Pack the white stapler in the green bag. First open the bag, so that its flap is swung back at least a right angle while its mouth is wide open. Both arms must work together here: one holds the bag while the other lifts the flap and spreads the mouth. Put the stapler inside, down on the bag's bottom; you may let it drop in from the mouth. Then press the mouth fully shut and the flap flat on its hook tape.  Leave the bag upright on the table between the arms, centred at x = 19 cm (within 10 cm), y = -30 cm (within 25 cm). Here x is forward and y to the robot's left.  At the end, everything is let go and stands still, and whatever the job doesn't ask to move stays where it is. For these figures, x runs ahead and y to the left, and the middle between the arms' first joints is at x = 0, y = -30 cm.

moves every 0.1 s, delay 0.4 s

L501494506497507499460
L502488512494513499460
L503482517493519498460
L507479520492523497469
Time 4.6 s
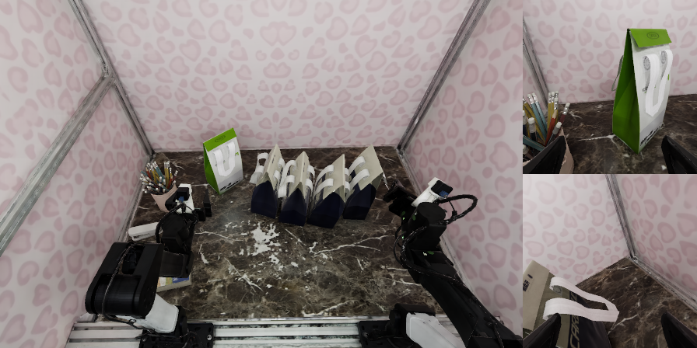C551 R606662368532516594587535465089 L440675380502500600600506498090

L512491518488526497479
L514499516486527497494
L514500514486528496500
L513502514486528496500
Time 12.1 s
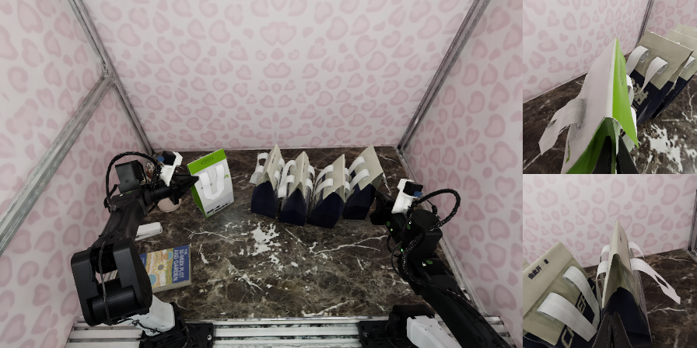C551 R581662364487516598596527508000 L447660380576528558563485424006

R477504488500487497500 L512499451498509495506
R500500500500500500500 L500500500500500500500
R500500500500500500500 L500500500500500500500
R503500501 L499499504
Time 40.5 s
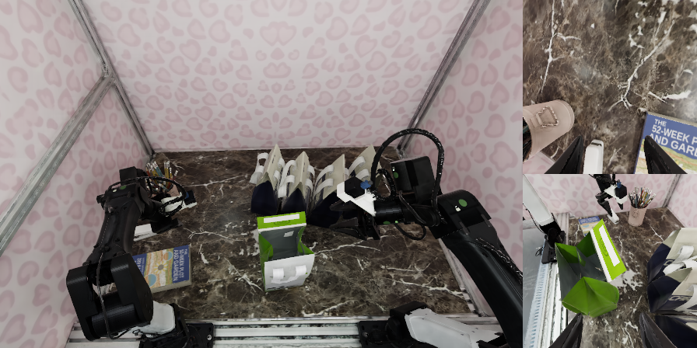C551 R538639330416552517519500598049 L429684359527590535538524410057

L458517495487501517500
L470514492489501513500
L475511491489502512500
L478510490490502511500
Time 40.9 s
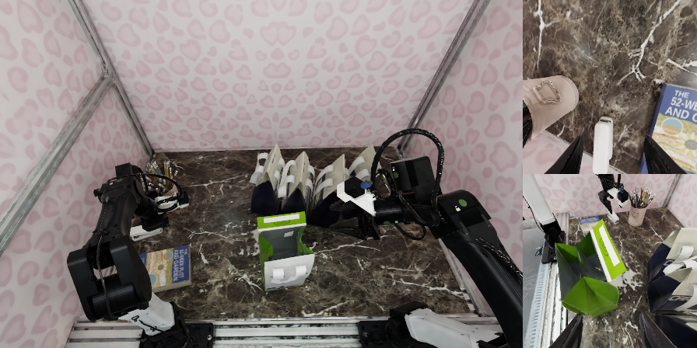C551 R538639330416552517519500598049 L417689362512595528535522409057

L477509491490501510500
L480510489490501508500
L482509490491501507500
L485508489491501506500
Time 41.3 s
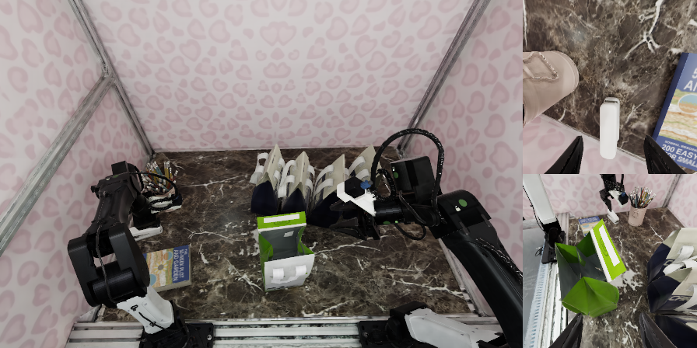C551 R538639330416552517519500598049 L408692363501598522532520407057

L487508490491501506500
L488508490491501506500
L488508489491501506500
L490507489492501505500
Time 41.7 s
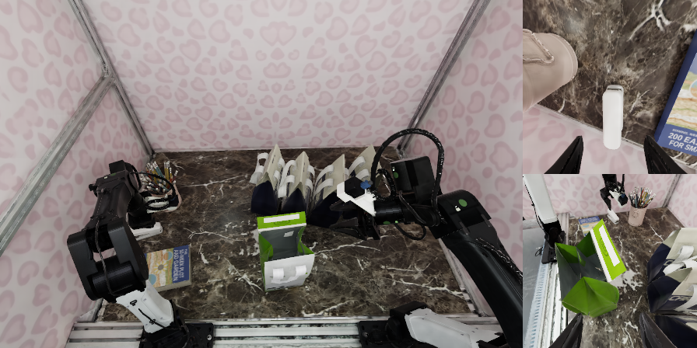C551 R538639330416552517519500598049 L403693363495598518531519407057

L492506489493500504500
L495505490493500503500
L496505491494500502500
L496505491494500502500
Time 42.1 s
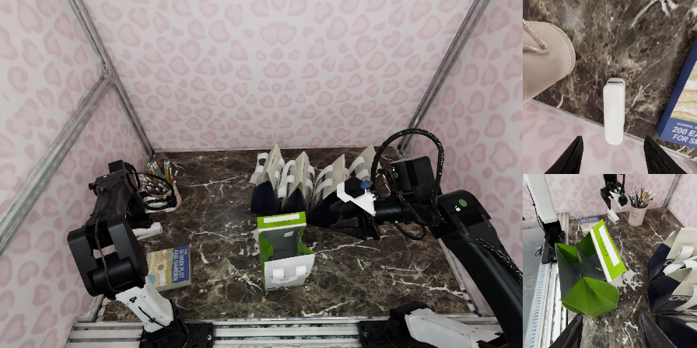C551 R538639330416552517519500598049 L400694363492598516529517406057

L497505490494501502500
L498505491494501502500
L499503493496500501500
L500502496
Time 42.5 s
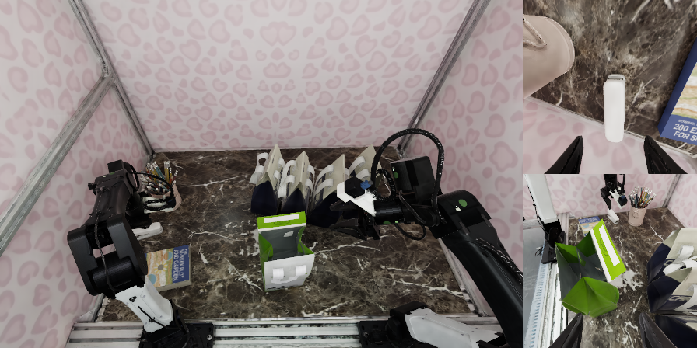C551 R538639330416552517519500598049 L399694363491598515529517406057

L500500498
hold
hold
hold
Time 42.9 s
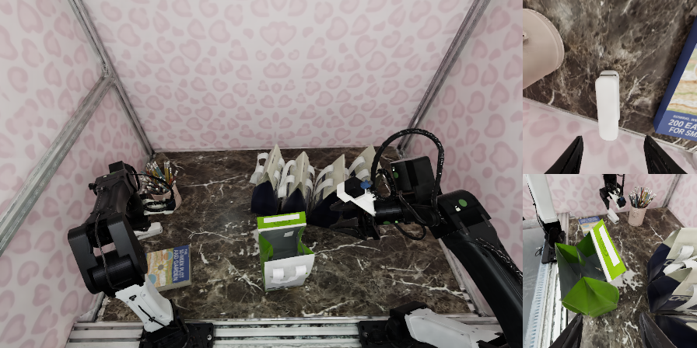C551 R538639330416552517519500598049 L398695361489599510529513405057

hold
L501512507501501500500
L502524513502502500500
L501531513
L501534510
L500531508
L500528509503502501500
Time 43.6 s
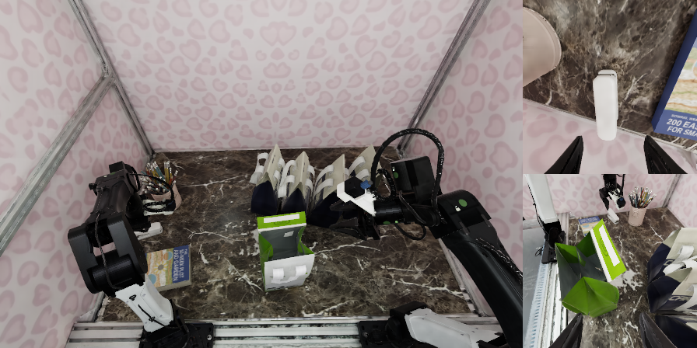C551 R538639330416552517519500598049 L398696360489599509529512405057

L500527508503502501500
L500525507
L500521506
L501515505
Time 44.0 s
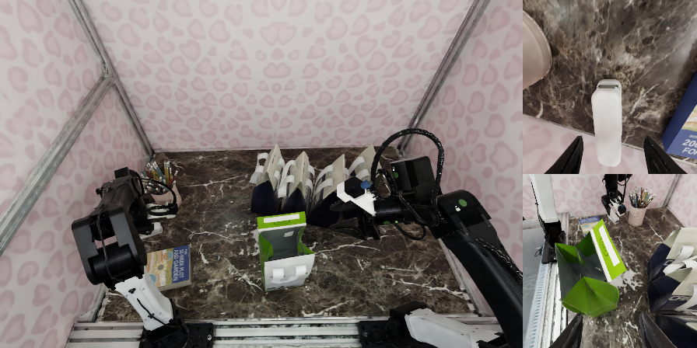C551 R538639330416552517519500598049 L397706362489599509529512405057

L502513504
L502513503
L502515502
L503516501
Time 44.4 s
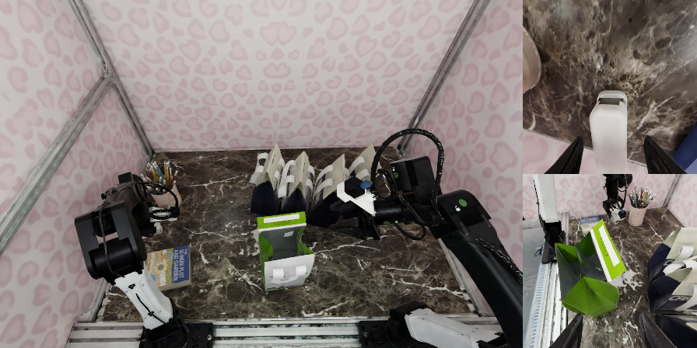C551 R538639330416552517519500598049 L396712364489599510528513405057

L503516500
L503514500
L504511500
L504508500
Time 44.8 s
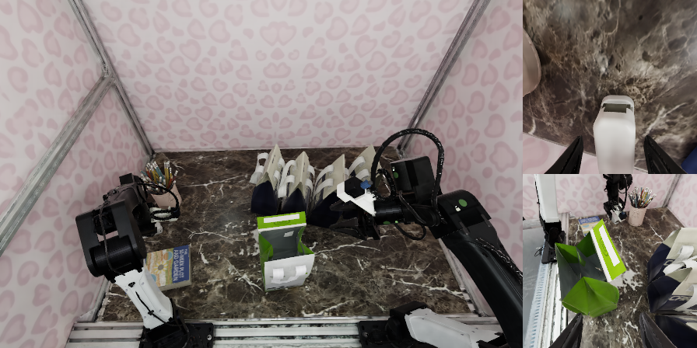C551 R538639330416552517519500598049 L396714365488599511528514405057

L504506499500501499493
L504506499500501499493
L505506499500501499486
L505506499500501499486
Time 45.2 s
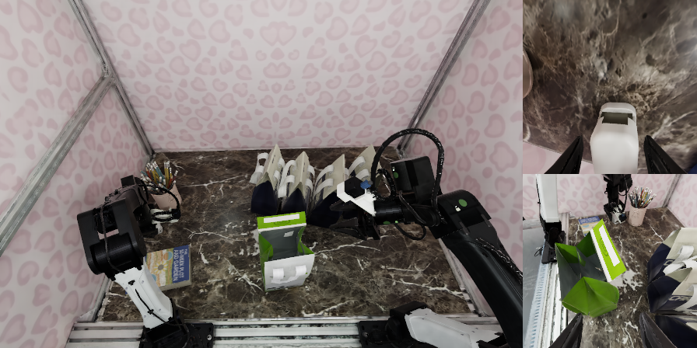C551 R538639330416552517519500598049 L396717365488599511528514405057

L503504499500500499486
L502502500500500499486
L501500501500500499486
L501500501500500499486
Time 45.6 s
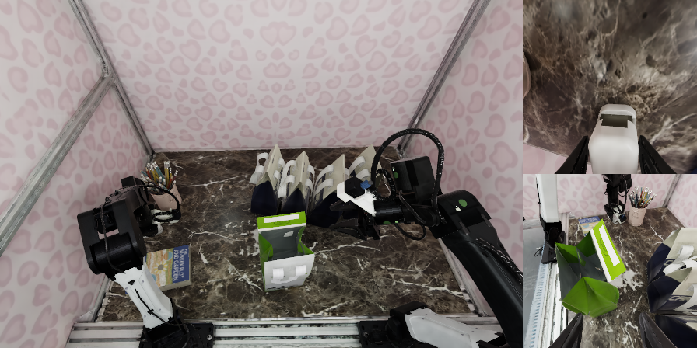C551 R538639330416552517519500598049 L396718365488599511527514405043

L501500501500500499493
L501500501500500499493
L501500501500500499493
hold
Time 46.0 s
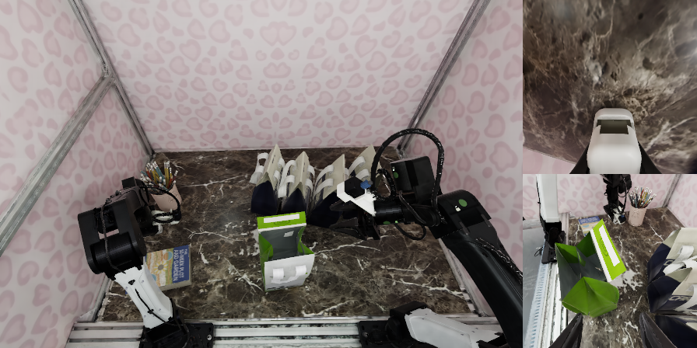C551 R538639330416552517519500598049 L396718365488599511527514405030

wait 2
R499502501496500505494 L503485499
R497504502491500509494 L505470497
R496503502490499510488 L504465497
R493499503489498513490 L504453497
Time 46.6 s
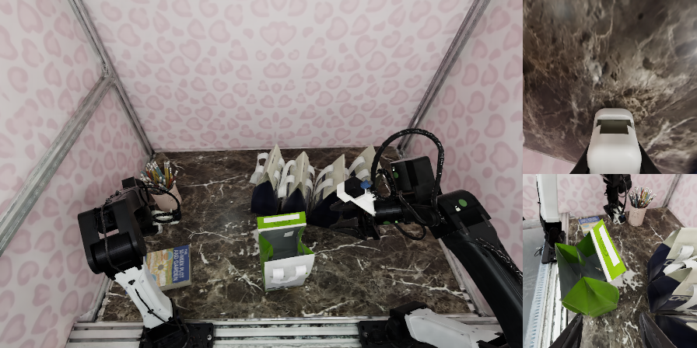C551 R538639330416552517519500598049 L396718365488599511527514405030

R492497503489498515494 L504443497503500502490
R493497502490498514500 L504446497503500503490
R493497502490498515500 L509446496504498500490
R493495502490498516500 L516449494504497496490
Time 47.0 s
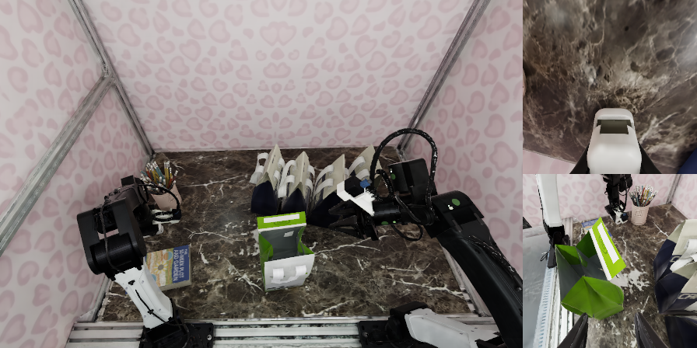C551 R538642330414549513520509598038 L398715364492599508528510404030

R493496502490498515500 L518453493504497495490
R493494503490498515500 L524453495505496491490
R493493504490498516500 L530454496507495488490
R494494504491498515500 L530459496507495487490
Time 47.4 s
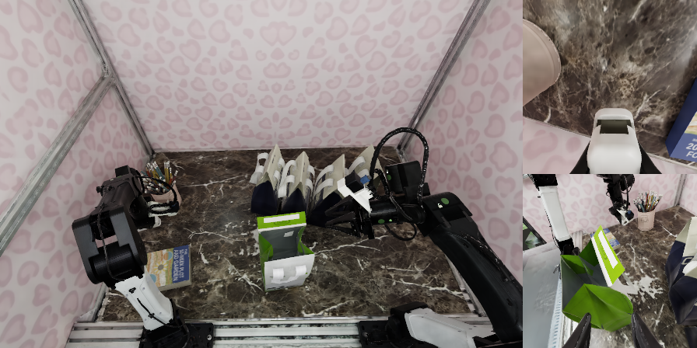C551 R536644331408539507518524595034 L400703364493599511527512405030

R495495504490498515500 L534458495507495485490
R494492504490498516500 L536457495507494484490
R495491504492498515500 L532461497507495486490
R496488504493498515500 L534459495507495485490
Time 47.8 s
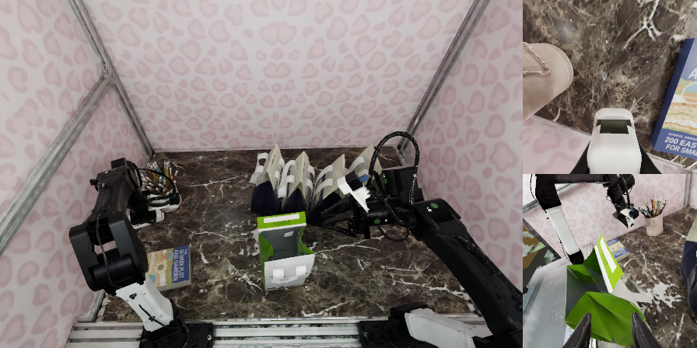C551 R535645332405530503514536592034 L405694364502599514530512406030

R495485504494498516500 L535457494507495483490
R496485503496498515500 L532459494506495484490
R496483503496499515500 L534456492506495483490
R495481504496499515500 L536454490506495483490
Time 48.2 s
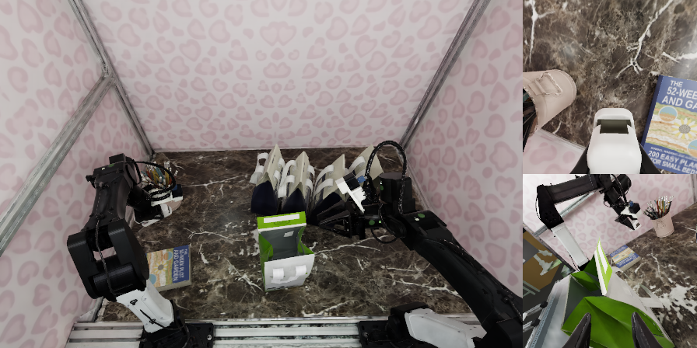C551 R533649333401516500508554584034 L416685363519596519536511408030

R495482503496499514500 L534456489505496484490
R491481500498499513500 L536454488506496483490
R489479498500500512500 L536453487506497483490
R487478498502501511500 L537453486506497482490
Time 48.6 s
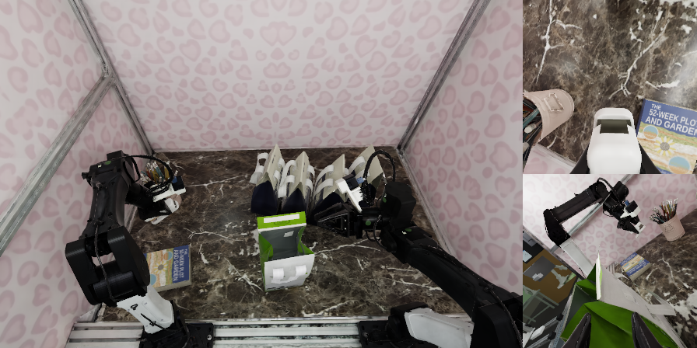C551 R532651335400503499501565576034 L425676362534591523542507409030

R486481500503502509500 L539452485507498483490
R485485502503504506500 L540453484507499483490
R485487504503504505500 L541454483508499484490
R484488506503505504500 L541455482508500484490
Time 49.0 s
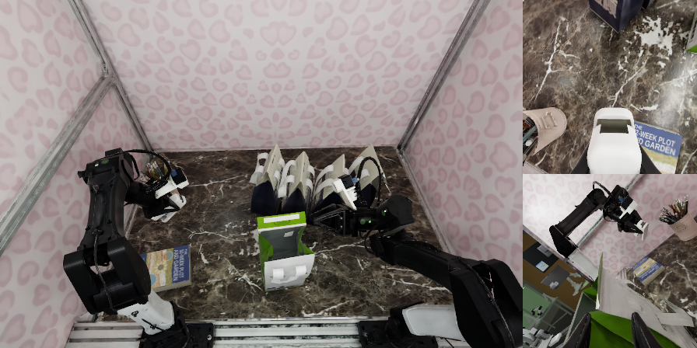C551 R529650335400494495492571570034 L434667360547584527545503411030

R483487507504505503500 L540456480509501484490
R482487508504505503500 L539460479508501484490
R482488509505506502500 L538463476507502485490
R482489509505506502500 L537465474507503485490
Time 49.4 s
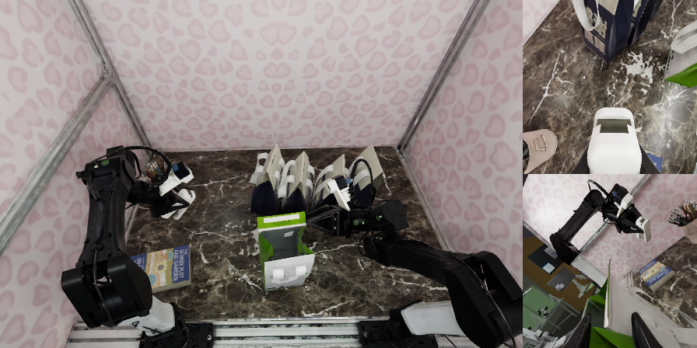C551 R525649334401490494488572568034 L443658357558576530546500411030

R483489510505506502500 L535465474508504485490
R488490510504505502494 L533465472508505485490
R493491510504505502494 L532465470508506484490
R496492509504505502488 L530466470508506485490
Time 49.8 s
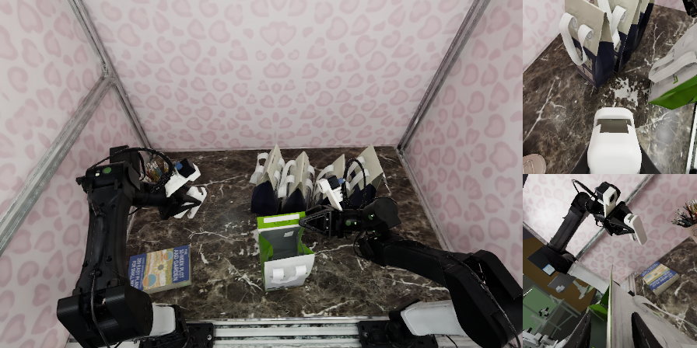C551 R519648333401489493487572568034 L456646351569564533543500410030

R497492507504504502488 L529468467507507484490
R497491506505504502492 L527468465507508485490
R497491506505504502500 L526468464506508485490
R498492505504503502500 L525470462506509485490
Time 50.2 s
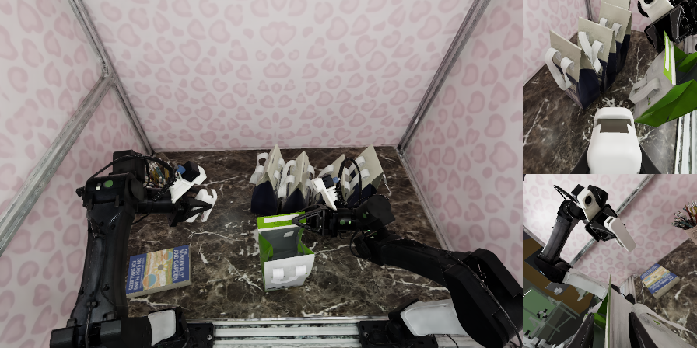C551 R516647334401489495488572568027 L466638342579552532538499408030

R499494503503502502500 L524471460506510485490
R500497502 L523473460505510485490
R500498500 L529476466505509486490
L536479472505508486490
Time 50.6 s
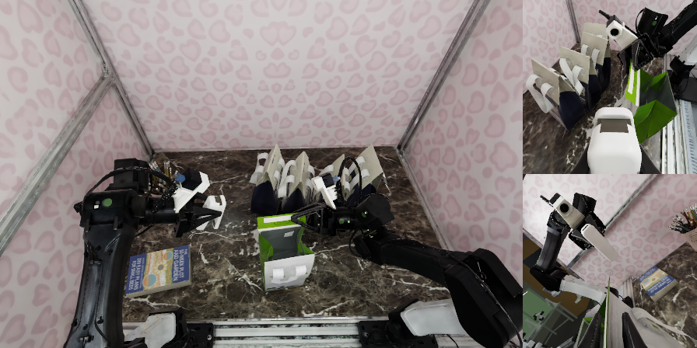C551 R515646335401489497489571570017 L474630332587540528531498405030

L537479480506506487490
L538479498507500489490
L539479512508494490490
L541483521507491490490
